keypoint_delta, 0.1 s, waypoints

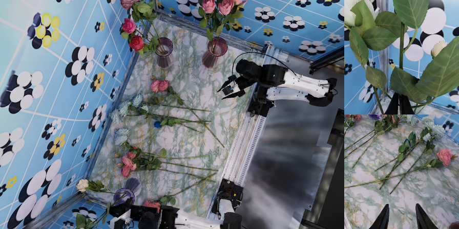R 236 977 159, -66 65 -37, -49 -1 87, 36. L -256 867 -335, -99 5 10, 9 -10 99, 4. Camera 1210, 0 100 6, 100 0 0

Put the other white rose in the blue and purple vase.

R501500499501499496498500504 L508539501499491496499490504
